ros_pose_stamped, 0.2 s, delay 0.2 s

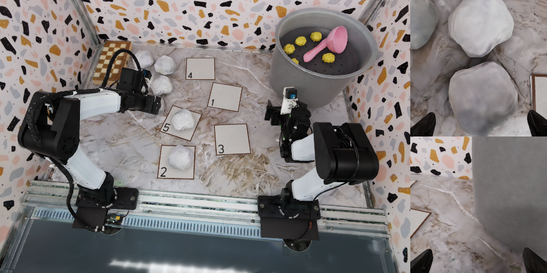R 365 -293 105, 96 2 -27, 5 -100 8, 92. L 372 218 56, 54 -12 -83, -22 -97 0, 91. Camera -169 -36 844, 45 2 -89, 5 -100 0
right_pose: {position: {x: 0.3648, y: -0.2933, z: 0.1053}, orientation: {x: 0.797, y: 0.042, z: 0.602, w: 0.019}}
right_gripper: {position: 0.0922}
left_pose: {position: {x: 0.3717, y: 0.2178, z: 0.0563}, orientation: {x: 0.951, y: -0.108, z: 0.290, w: 0.032}}
left_gripper: {position: 0.0909}

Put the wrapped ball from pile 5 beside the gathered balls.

left_pose: {position: {x: 0.3426, y: 0.1734, z: 0.0950}, orientation: {x: 0.960, y: -0.176, z: 0.214, w: 0.029}}
left_gripper: {position: 0.0922}
